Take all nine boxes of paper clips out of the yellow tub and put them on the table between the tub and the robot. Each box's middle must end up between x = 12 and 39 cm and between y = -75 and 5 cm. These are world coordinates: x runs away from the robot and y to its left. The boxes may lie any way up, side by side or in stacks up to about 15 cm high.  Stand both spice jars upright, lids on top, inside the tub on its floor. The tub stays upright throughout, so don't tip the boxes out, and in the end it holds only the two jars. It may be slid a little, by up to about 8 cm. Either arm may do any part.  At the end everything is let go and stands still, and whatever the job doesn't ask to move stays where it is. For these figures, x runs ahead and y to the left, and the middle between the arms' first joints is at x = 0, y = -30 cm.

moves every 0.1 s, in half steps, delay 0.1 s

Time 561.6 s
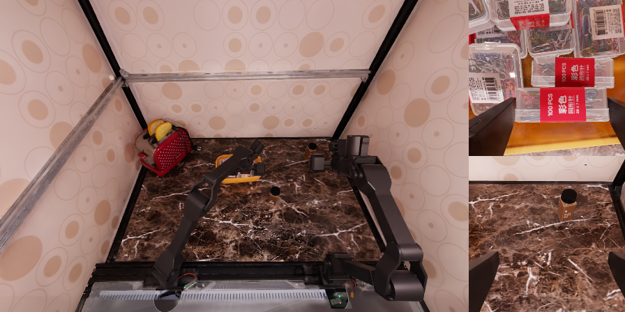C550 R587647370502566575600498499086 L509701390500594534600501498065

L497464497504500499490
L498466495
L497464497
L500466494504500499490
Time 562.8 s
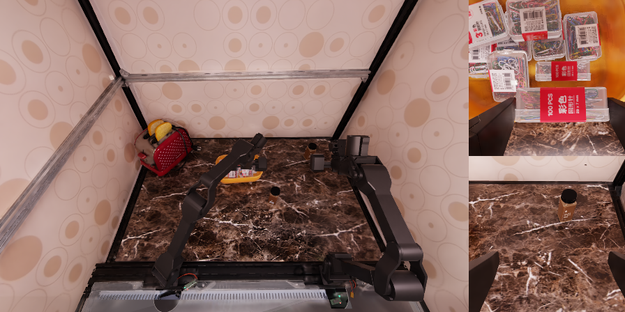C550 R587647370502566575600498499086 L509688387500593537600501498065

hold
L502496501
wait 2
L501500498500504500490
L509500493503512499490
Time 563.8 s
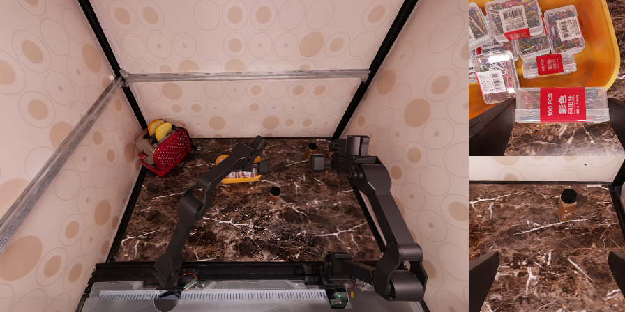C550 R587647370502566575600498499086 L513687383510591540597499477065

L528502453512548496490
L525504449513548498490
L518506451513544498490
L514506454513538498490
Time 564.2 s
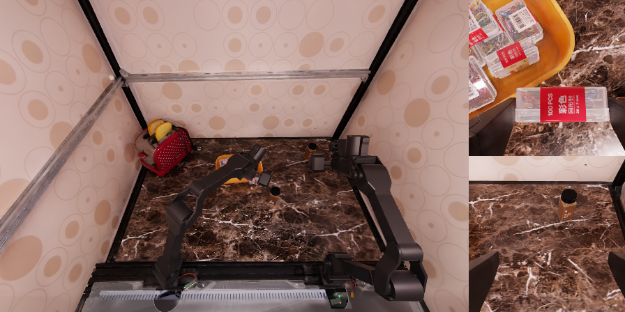C550 R587647370502566575600498499086 L518688373526587541585499447065

L508506465511530498490
L504502478507518498490
L502500490503508499490
hold
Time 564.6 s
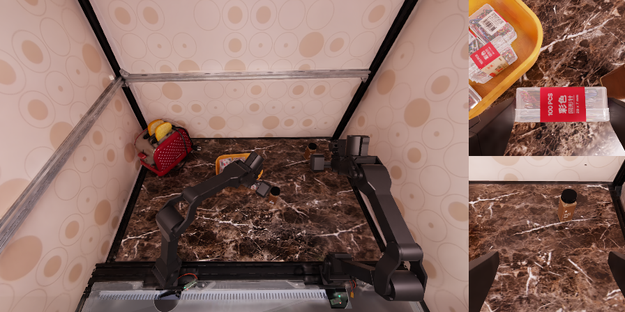C550 R587647370502566575600498499086 L519688368534585541577501436065

hold
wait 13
L503512499
L500524500
L500532500
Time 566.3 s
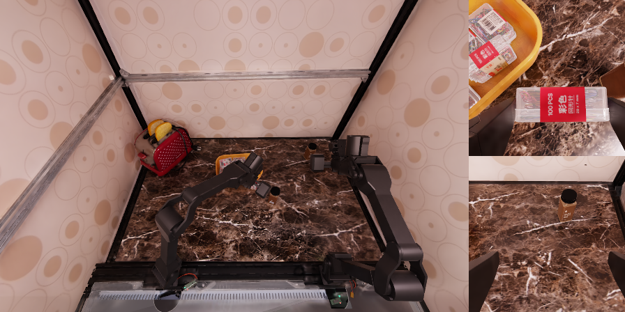C550 R587647370502566575600498499086 L519690368534585541577501436065

L502532501
L502532501
L500526500
L499526502
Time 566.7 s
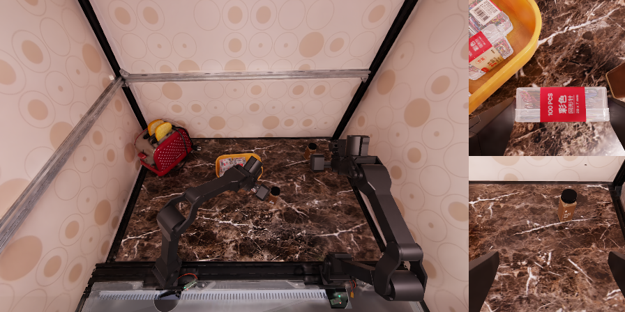C550 R587647370502566575600498499086 L519696368534585541577501436065

L501530503
L502532501
L500532500
L500532500
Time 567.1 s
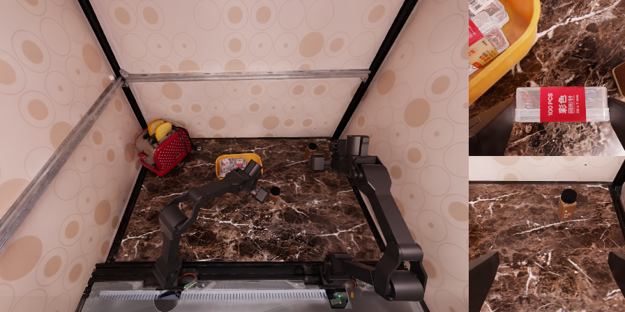C550 R587647370502566575600498499086 L519701368534585541577501436065

L503528499
L502524501
L501524503
L500516500
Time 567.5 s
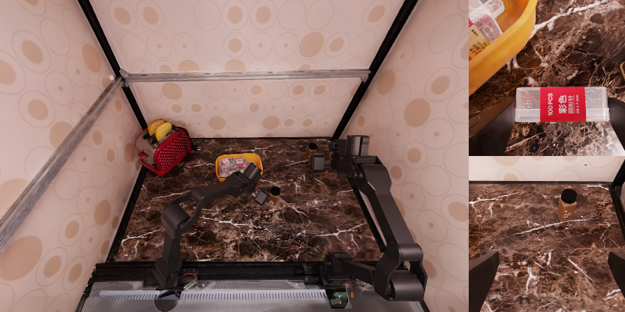C550 R587647370502566575600498499086 L519706368534585541577501436065

L500508500
L498508499499500502519
L499506497499500502519
L498504499500500500514
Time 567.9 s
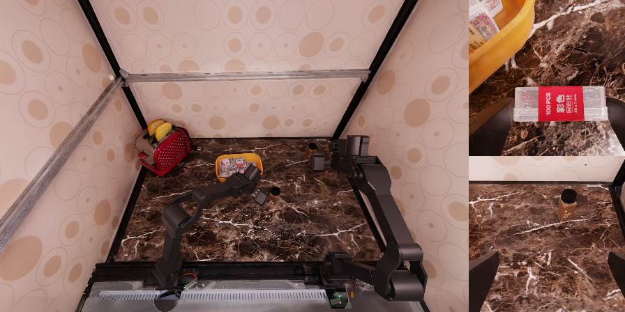C550 R587647370502566575600498499086 L519707368534585541577501436086

L500498500
L500486500
L500474500
L500480500
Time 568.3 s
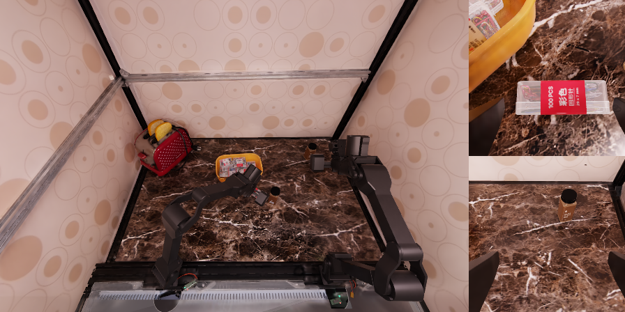C550 R587647370502566575600498499086 L519705368534584542577501436083

L500482500
L498476499
L500468500
L501468498
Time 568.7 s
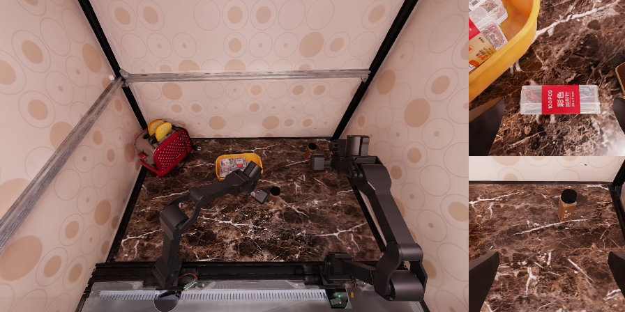C550 R587647370502566575600498499086 L519701368534584542577501436083

L500474500
L498486499
L500496500
hold
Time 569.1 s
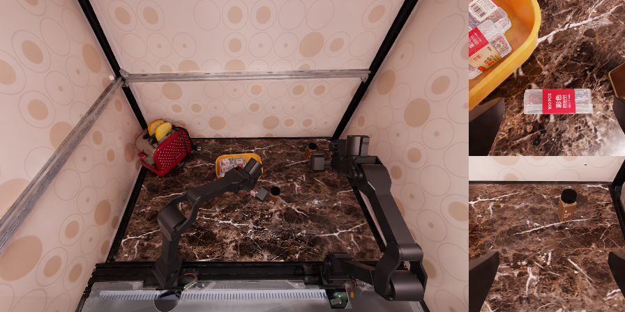C550 R587647370502566575600498499086 L519697368534584542577501436083

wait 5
L498496506498498499500
L489498517491492501500
L480494531485484501500
L467494544478476501500
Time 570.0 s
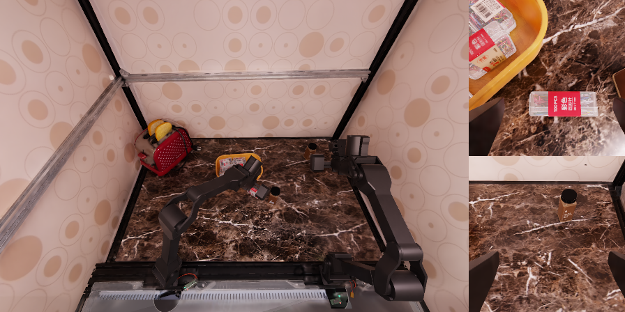C550 R587647370502566575600498499086 L517696372531587539580499440083

L456490550474470501500
L445488552470466500500
L436488549468462499500
L431488545468460499500
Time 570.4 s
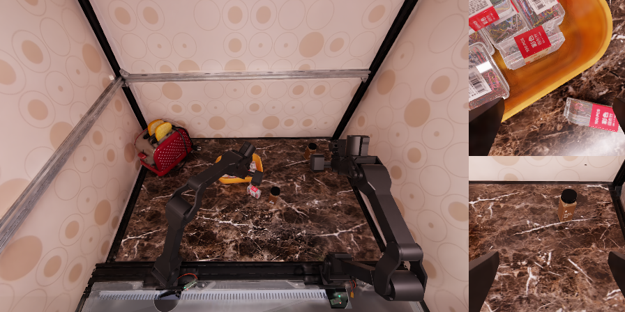C550 R587647370502566575600498499086 L507694382523593528592489461083

L429490538468462499500
L434488529470464500500
L443490518475470499500
L455492512484476498500
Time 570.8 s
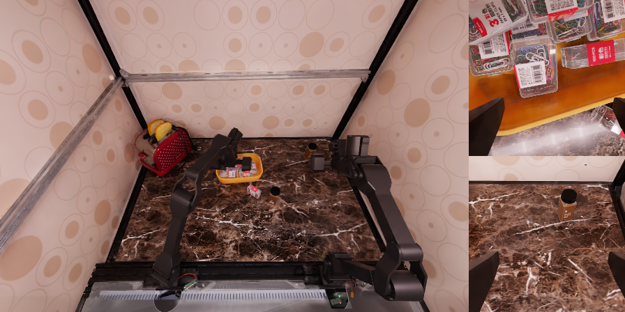C550 R587647370502566575600498499086 L493692389517598514598485489083

L473496505490486498500
L490498503496494501500
hold
hold
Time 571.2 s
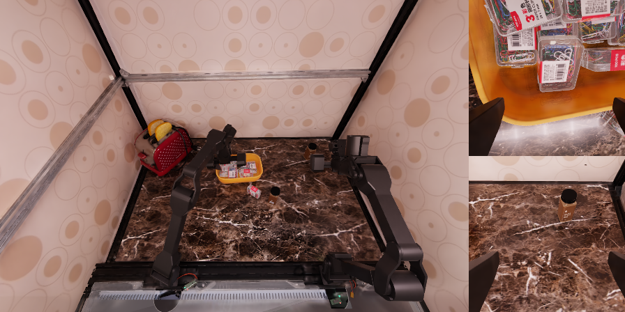C550 R587647370502566575600498499086 L490691389516598511599484495083

hold
hold
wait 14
L500488500501500498472
L503478499503500497472
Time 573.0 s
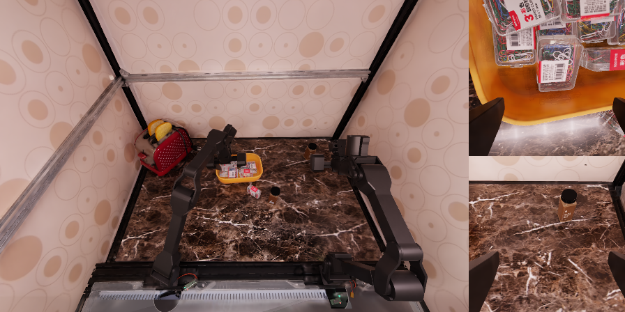C550 R587647370502566575600498499086 L490691389516598511599484495069

L501478498503500497486
L507490509514498503507
L516496521527498508500
L514498515521498507500
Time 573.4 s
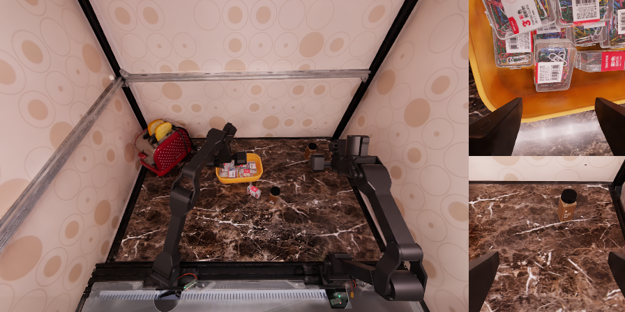C550 R587647370502566575600498499086 L492688391515597520599486494054

L509498516521498507500
L512496521527496508500
L510498514519496505500
L505510510506498502500
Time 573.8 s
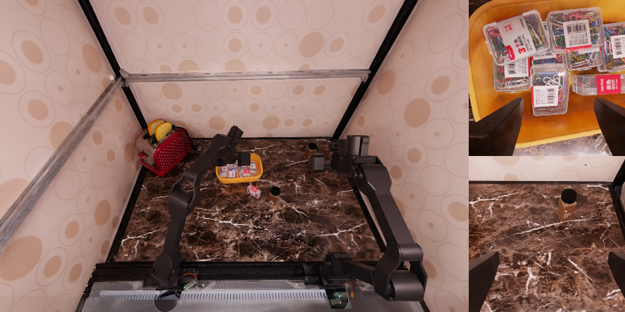C550 R587647370502566575600498499086 L494688395510593535599492494054

L500520511496500499500
L500526513496500501500
L500526513496500501500
L500526513496502501500
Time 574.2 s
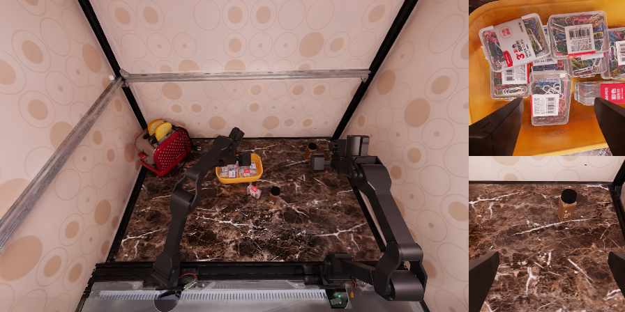C550 R587647370502566575600498499086 L494693396509594532600492495054

L500524511494502500500
L499522508
L500526506496500501500
L500530506494500500500
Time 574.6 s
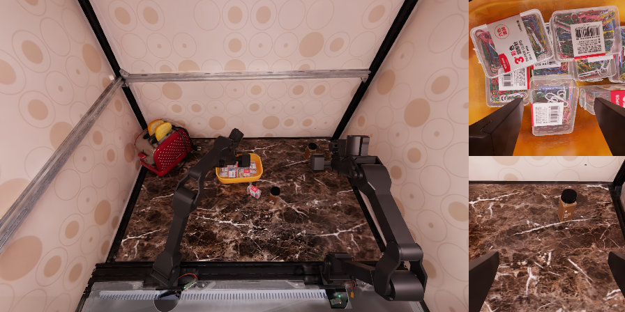C550 R587647370502566575600498499086 L494698398510595529599492495054

L500526506
L499526504494500500500
L499530502494502500500
L501520503
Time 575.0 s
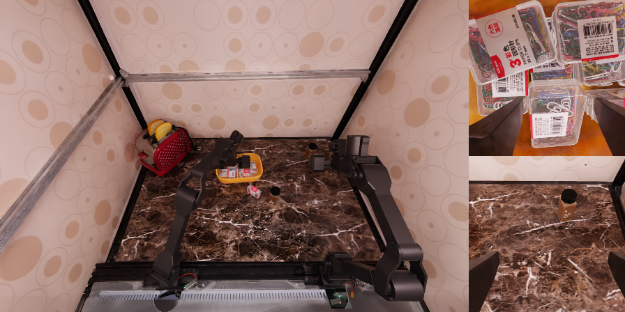C550 R587647370502566575600498499086 L494704399510596525599491495054

L499516502
L499516502
L500516500
L500510500
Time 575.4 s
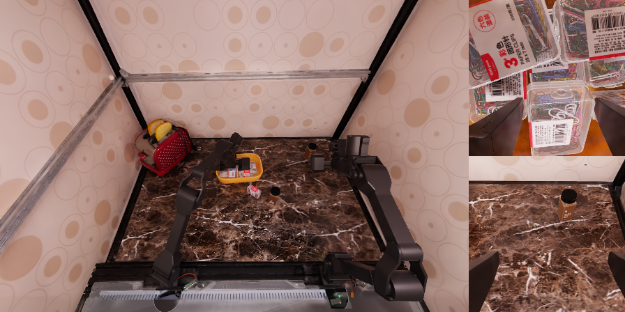C550 R587647370502566575600498499086 L494707399510596524599491494054

L500504500499500502478
L500502500499500502478
L499500502500500500485
L500500500500500500487
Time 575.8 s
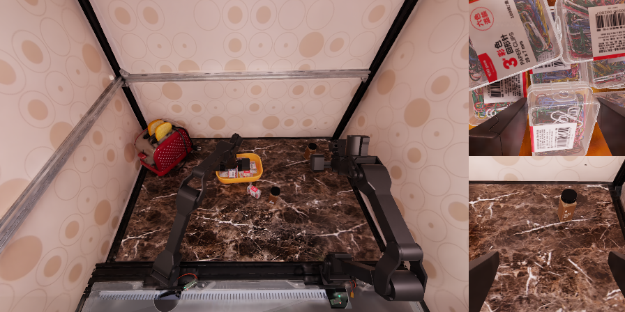C550 R587647370502566575600498499086 L494708399510597524599491494047

L500500500500500500487
L500502500500500500487
L501488498
L498476499
L500468500504500499490
L499466497
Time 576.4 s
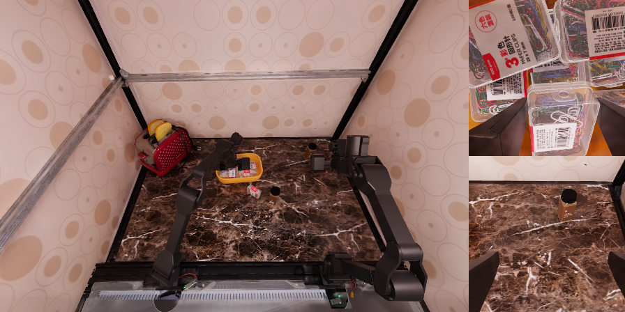C550 R587647370502566575600498499086 L494704399510596524599491494047

L499468496506498500490
L501466496507500498490
L500468494506500500490
L501468492506500500490
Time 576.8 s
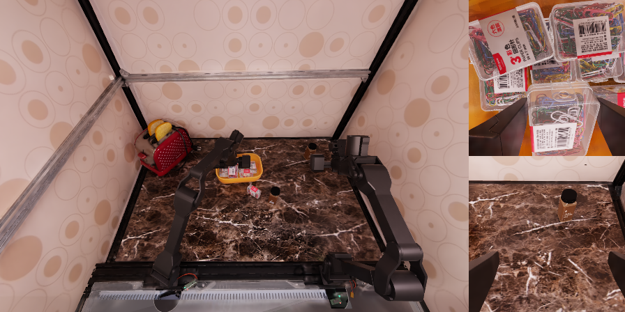C550 R587647370502566575600498499086 L494698398510595528599491494047

L499470491506498500490
L499468491505498498490
L502470490505500498490
L500468489506500500490
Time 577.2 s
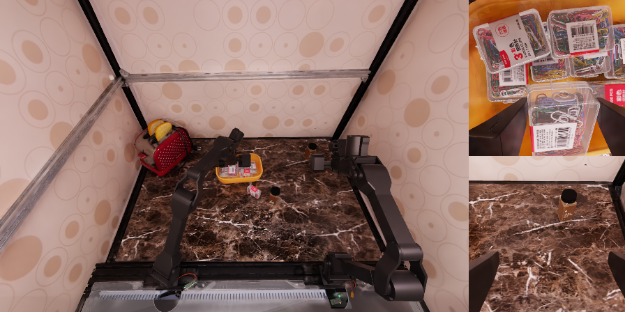C550 R587647370502566575600498499086 L494693396510594531599491494047

L498472489506498500490
L501476492
L501486496
L500494500
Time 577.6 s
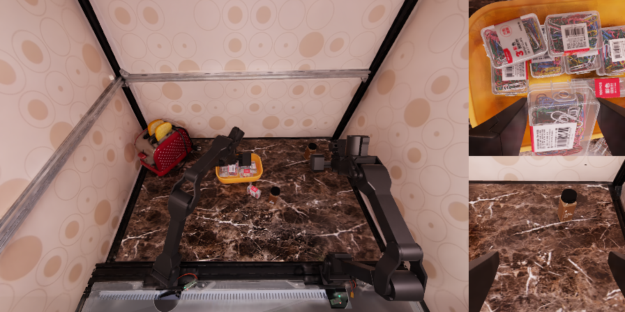C550 R587647370502566575600498499086 L494689394510593534599491494047

hold
hold
L499496502
L500496500
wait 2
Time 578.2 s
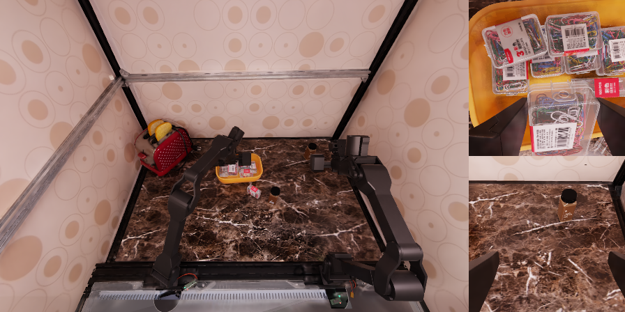C550 R587647370502566575600498499086 L494688394510593534599491494047

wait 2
L511504483494504500490
L535518432475508498490
L554526373455512496490
L564526328439514499490
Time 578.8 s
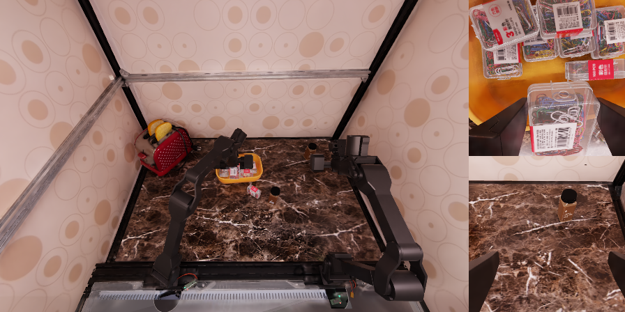C550 R587647370502566575600498499086 L499691382512597519599489492047

L552516315435512502490
L535502338445508506490
L517496393462502505490
L505496455484500503490
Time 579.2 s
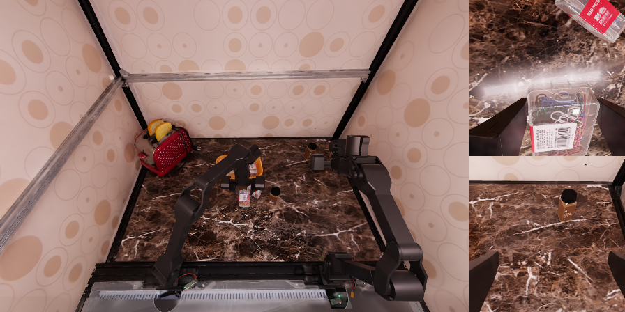C550 R587647370502566575600498499086 L507691350509598481599489490047

L501498492
hold
hold
hold
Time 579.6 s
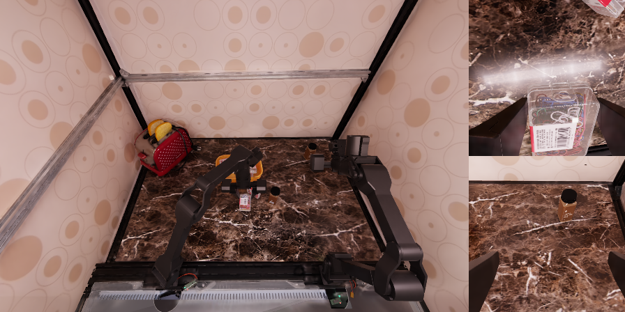C550 R587647370502566575600498499086 L507691350509598480599489491047

L500512500
L500524500
L502530501
L500530500497500501490
L501530498
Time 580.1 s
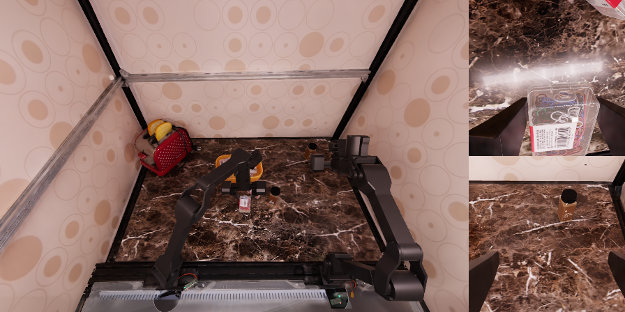C550 R587647370502566575600498499086 L507696350509598480599489491047

L500532500
L499528502
L502526501499500502490
L501528498
